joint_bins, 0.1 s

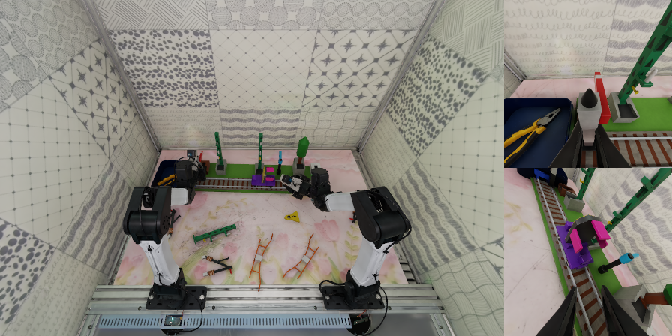R joints 14 107 49 28 -27 -50, 441 -116 92, 64 63 -44, 75 -41 52, 35. L joints -1 109 53 34 1 2, 518 295 120, 93 -4 -36, -4 -100 1, 16. Camera -135 44 878, 64 0 -76, 0 -100 0

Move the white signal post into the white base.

128 126 125 133 120 130 100 127 124 127 127 136 134 0
